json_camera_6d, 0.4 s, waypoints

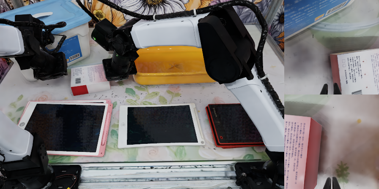R -91 -58 743, -23 37 90, 94 -16 31, 5. L -272 -73 716, 15 19 97, 97 -22 -11, 9. Camera 547, -1 -67 -75
{"right": {"position": [-0.091, -0.058, 0.743], "rotation": [-0.260, -0.916, 0.306, 0.938, -0.164, 0.305], "gripper": 0.005}, "left": {"position": [-0.272, -0.073, 0.716], "rotation": [-0.198, -0.957, 0.214, 0.968, -0.225, -0.109], "gripper": 0.009}}

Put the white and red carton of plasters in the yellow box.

{"right": {"position": [-0.102, -0.064, 0.756], "rotation": [-0.219, -0.941, 0.259, 0.934, -0.126, 0.334], "gripper": 0.005}, "left": {"position": [-0.268, -0.046, 0.744], "rotation": [-0.195, -0.958, 0.212, 0.969, -0.222, -0.112], "gripper": 0.008}}
